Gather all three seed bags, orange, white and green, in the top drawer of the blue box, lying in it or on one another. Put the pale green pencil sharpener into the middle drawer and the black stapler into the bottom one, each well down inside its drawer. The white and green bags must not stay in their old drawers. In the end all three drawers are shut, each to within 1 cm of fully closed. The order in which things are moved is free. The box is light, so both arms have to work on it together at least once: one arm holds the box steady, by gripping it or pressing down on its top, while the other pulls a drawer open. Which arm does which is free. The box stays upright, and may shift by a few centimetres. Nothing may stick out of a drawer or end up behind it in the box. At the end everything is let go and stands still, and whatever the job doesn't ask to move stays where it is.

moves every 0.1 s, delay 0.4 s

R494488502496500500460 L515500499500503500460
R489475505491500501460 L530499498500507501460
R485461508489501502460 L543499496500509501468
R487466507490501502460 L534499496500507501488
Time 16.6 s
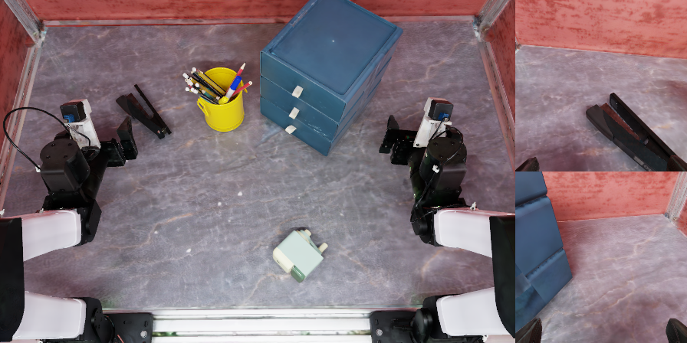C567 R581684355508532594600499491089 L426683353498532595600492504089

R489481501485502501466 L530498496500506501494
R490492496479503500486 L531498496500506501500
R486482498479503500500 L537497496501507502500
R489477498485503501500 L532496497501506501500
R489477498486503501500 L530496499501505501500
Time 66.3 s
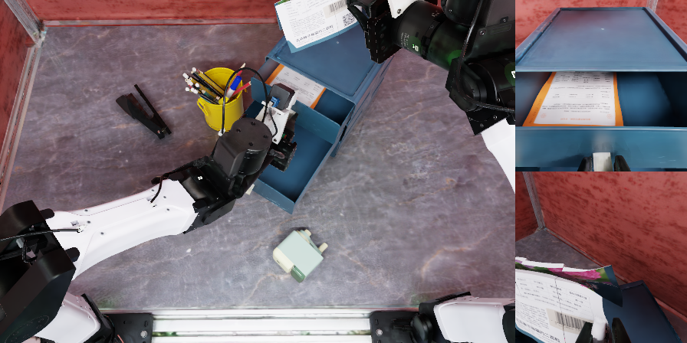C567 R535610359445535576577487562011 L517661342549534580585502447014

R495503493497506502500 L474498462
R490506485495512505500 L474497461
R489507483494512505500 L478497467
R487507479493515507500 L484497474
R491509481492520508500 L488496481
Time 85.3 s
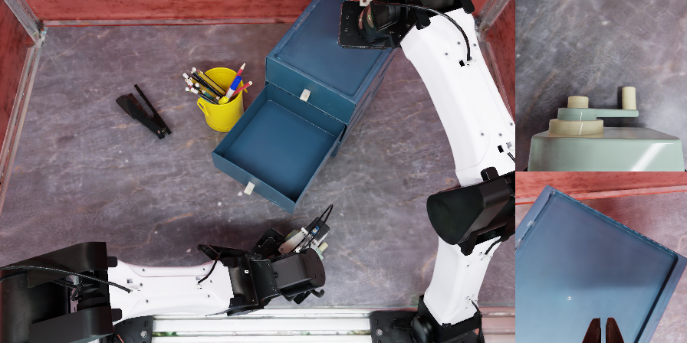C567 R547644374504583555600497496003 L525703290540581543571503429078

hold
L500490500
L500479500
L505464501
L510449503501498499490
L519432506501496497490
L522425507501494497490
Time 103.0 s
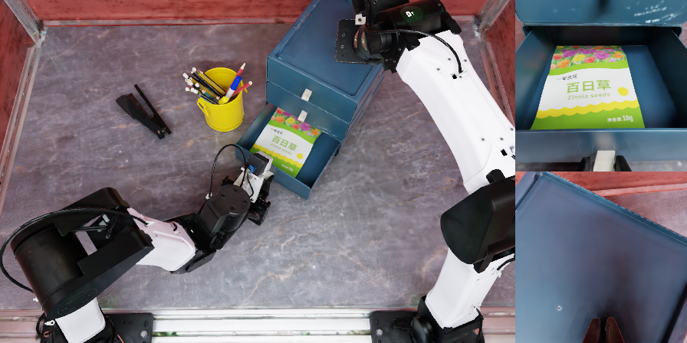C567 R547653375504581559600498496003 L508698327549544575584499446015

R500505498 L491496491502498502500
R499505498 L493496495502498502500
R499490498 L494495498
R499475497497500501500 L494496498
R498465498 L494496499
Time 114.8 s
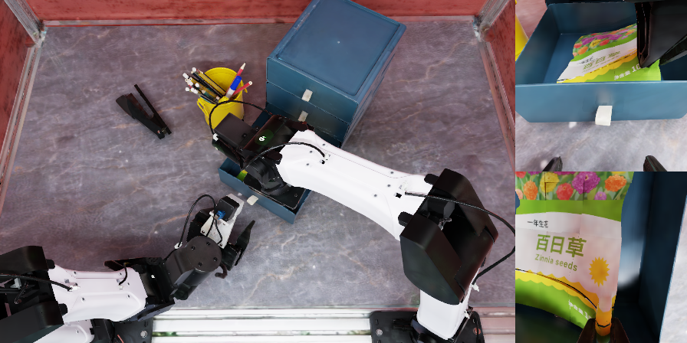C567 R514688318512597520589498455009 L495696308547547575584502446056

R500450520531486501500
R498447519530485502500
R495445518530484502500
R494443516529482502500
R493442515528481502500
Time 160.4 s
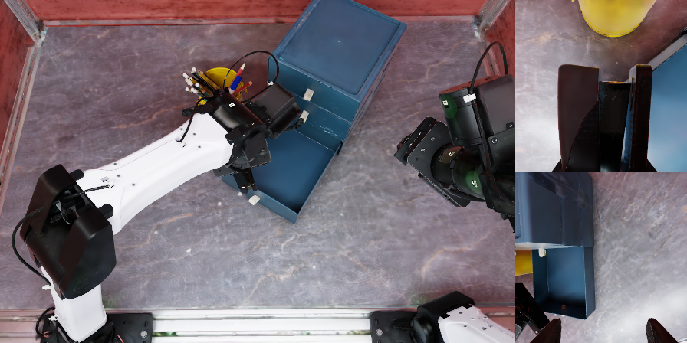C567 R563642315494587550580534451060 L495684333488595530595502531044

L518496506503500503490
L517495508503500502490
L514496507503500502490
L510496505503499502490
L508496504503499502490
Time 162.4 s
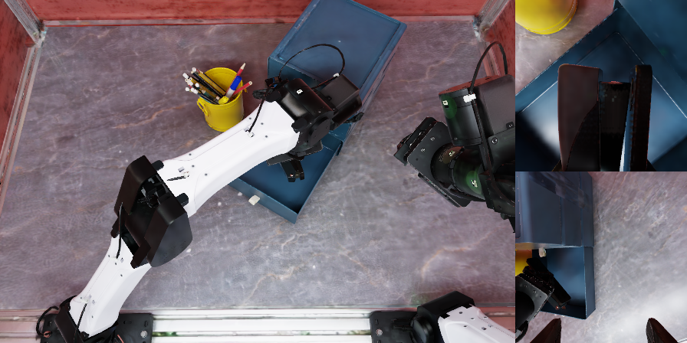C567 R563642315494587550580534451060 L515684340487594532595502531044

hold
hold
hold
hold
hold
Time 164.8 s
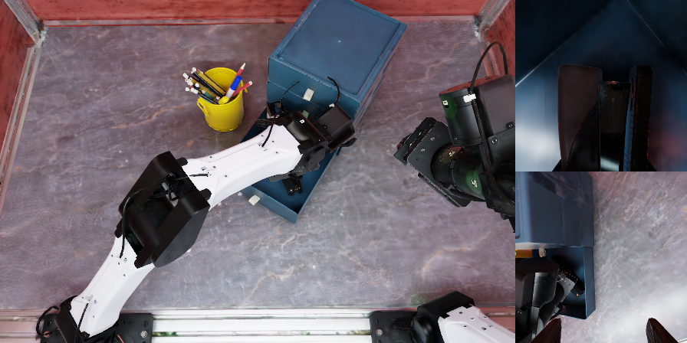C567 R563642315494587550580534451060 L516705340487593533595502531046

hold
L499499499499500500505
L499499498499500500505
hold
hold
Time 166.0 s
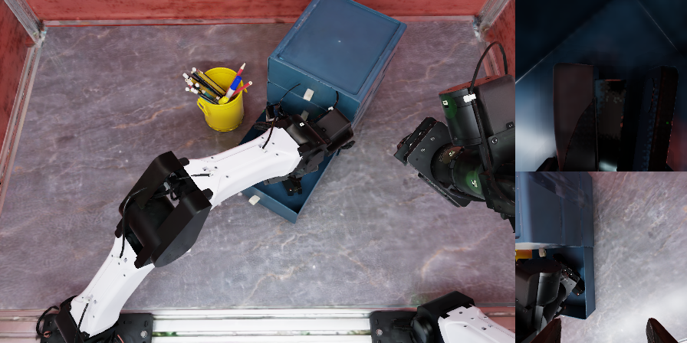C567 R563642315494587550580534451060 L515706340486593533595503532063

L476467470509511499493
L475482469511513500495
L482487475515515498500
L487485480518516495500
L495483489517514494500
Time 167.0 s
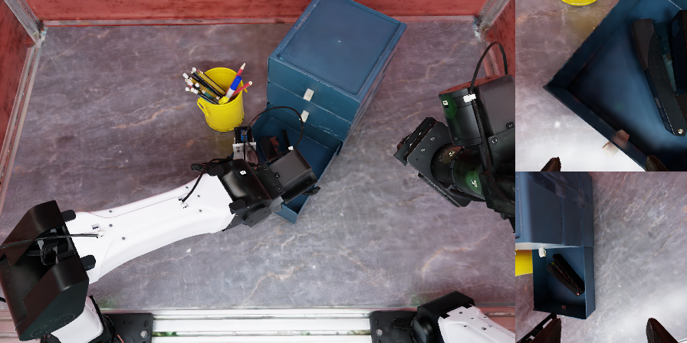C567 R563642315494587550580534451060 L499685318496587549600499510058

L518493508524520492500
L519491507524520491500
L520489507524521490500
L521489507525521490500
L521490506525521489500
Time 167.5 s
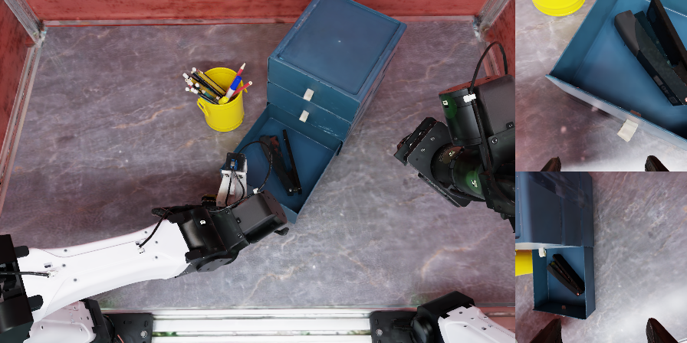C567 R563642315494587550580534451060 L495690312511577563599499485058

L522497505525521489500
L522503505525522488500
L530497516519517488500
L538484527514512488500
L548468541513507485500
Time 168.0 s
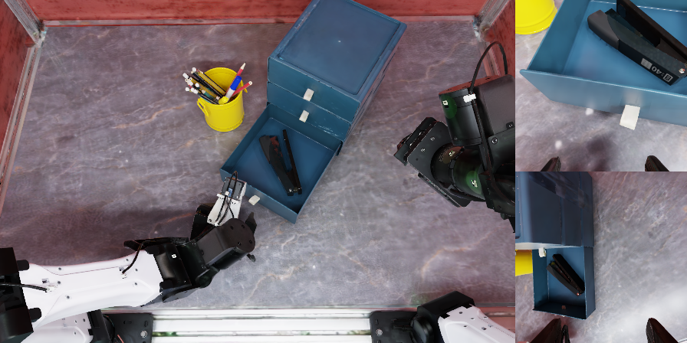C567 R563642315494587550580534451060 L493698310529562573592503461058

L550467545512505486500
L546476544510505489500
L541483542509505491500
L536483537509504491500
L536482538510504491500
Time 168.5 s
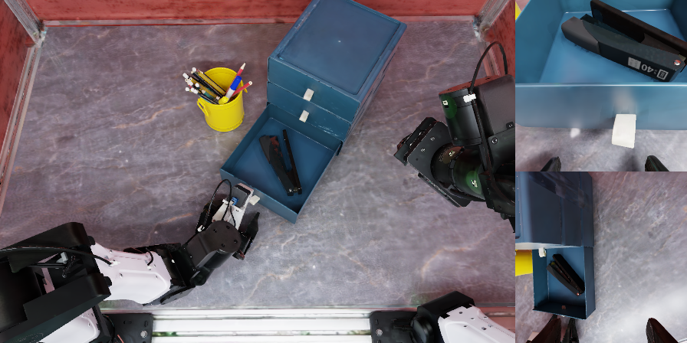C567 R563642315494587550580534451060 L500702318540552575587504451058

L537482540511504490500
L537482542511504490500
L537481543511503490500
L537481543510503491500
L535481541510503492500
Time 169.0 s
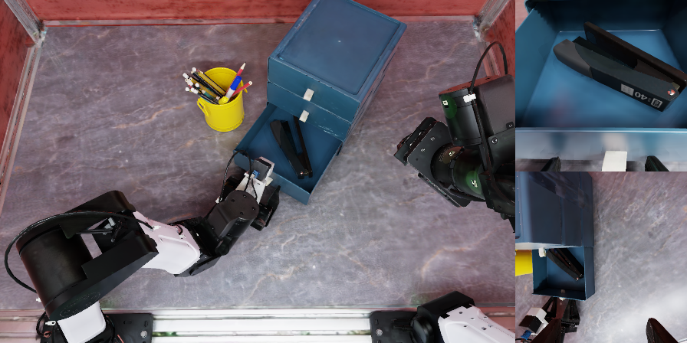C567 R563642315494587550580534451060 L510703331543547577586504450058

L535482541509503493500
L533484541507503494500
L527488534506503495500
L521490527505503496500
L517493521504503498500
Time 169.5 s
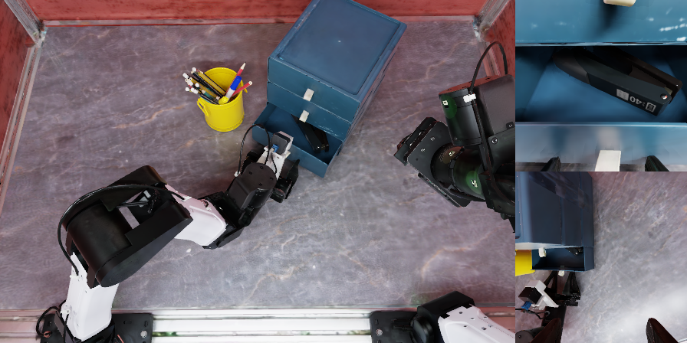C567 R563642315494587550580534451060 L520701346545540580586502450058

L513496515503503498500
L510496511503502498500
L507496507503502498500
L507496507504502498500
L499495495504502498500
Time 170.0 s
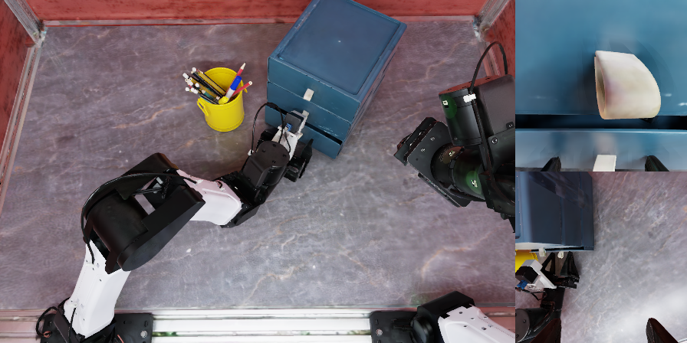C567 R563642315494587550580534451060 L526699355546537581586502450058

L491494482504502498500
L483494471504502497500
L480475463504501496513
L483448462507501493513
L483432462508500492508
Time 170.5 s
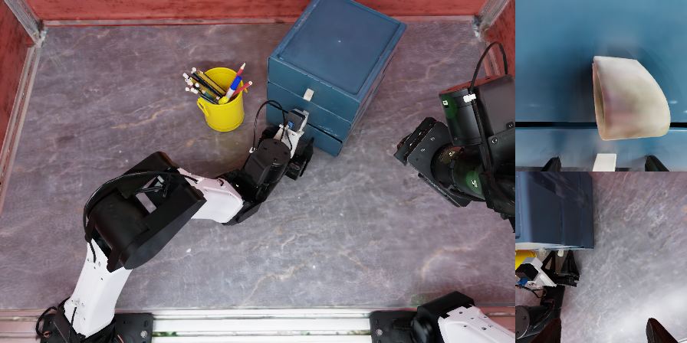C567 R563642315494587550580534451060 L524702354546538580586502449058

L481430463507499492500
L486453478505499494500
L492477490502498497500
L497497499
L497503500
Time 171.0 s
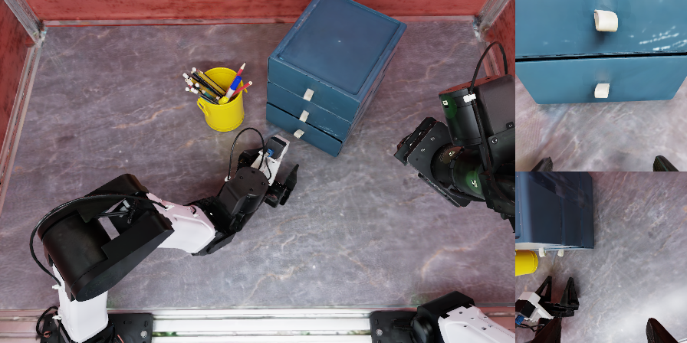C567 R563642315494587550580534451060 L515691336549537579585503447069

L499499501
L500497500
L500497500
L500497501
L500497501
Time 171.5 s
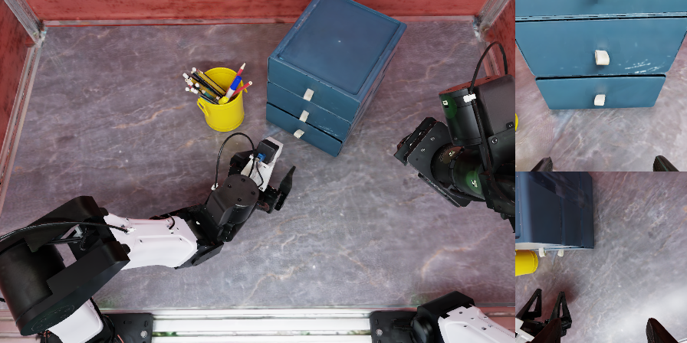C567 R563642315494587550580534451060 L513685333549535580585503447069

L501496501
L501497500
L501498500
hold
hold
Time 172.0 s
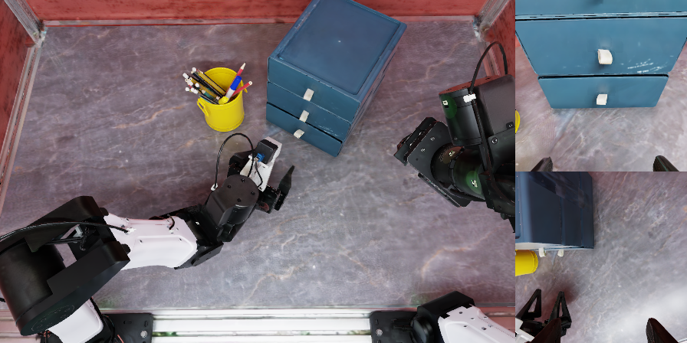C567 R563642315494587550580534451060 L513685333548535580585502448069

hold
hold
hold
hold
hold
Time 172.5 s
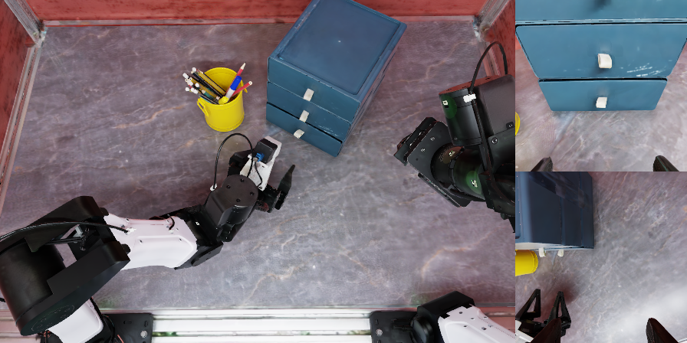C567 R563642315494587550580534451060 L513685333548534581585502448069

hold
hold
hold
hold
hold
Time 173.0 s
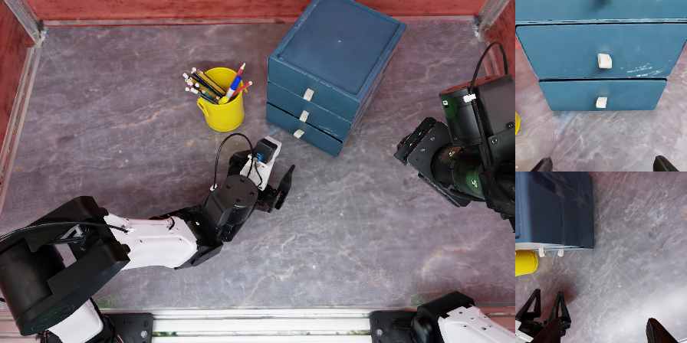C567 R563642315494587550580534451060 L513685333548534581585502448069

hold
hold
hold
hold
hold
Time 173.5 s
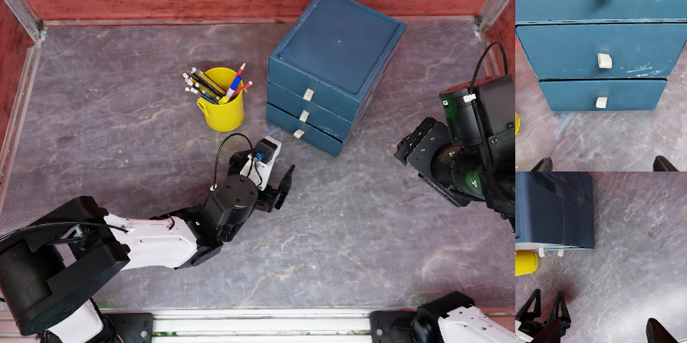C567 R563642315494587550580534451060 L513685333548534581585502448069

done
